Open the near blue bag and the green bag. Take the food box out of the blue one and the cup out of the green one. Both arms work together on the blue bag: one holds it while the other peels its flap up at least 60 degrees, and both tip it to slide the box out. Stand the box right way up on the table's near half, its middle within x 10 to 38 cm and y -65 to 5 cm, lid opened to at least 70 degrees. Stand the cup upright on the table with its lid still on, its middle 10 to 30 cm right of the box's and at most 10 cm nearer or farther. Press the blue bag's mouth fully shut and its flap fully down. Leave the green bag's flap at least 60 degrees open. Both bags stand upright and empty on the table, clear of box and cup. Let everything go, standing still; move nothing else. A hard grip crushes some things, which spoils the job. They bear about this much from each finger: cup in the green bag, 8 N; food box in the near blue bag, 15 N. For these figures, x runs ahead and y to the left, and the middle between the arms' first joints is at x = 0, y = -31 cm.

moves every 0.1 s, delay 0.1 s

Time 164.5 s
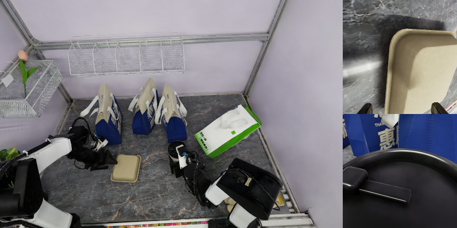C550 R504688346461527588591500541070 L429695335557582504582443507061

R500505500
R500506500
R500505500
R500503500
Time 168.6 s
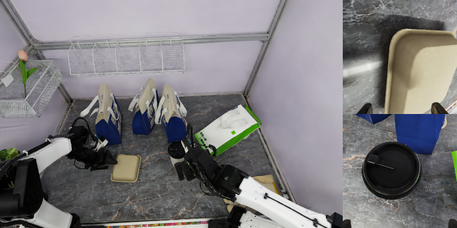C550 R515669329471570565590498543094 L429695335557582504582443507061

R501492502
R500492502
R499495501
hold
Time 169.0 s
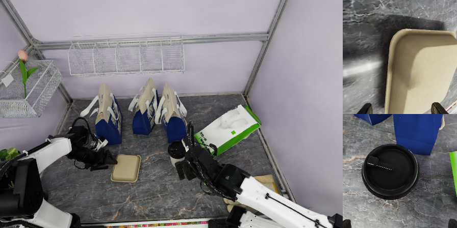C550 R515667329471570565591499542094 L429695335557582504582443507061

hold
hold
R513498507497502499500
R527496514494503498500
R530496515494502497500
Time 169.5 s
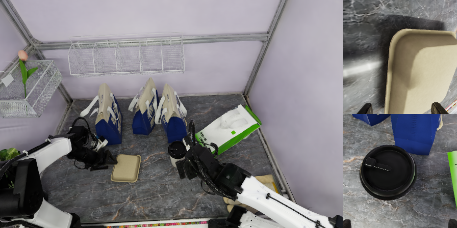C550 R518666331472570566592500539094 L429695335557582504582443507061

R529496512493498497495
R527497508491495497495
R523497507491495498495
R523494508493494498495
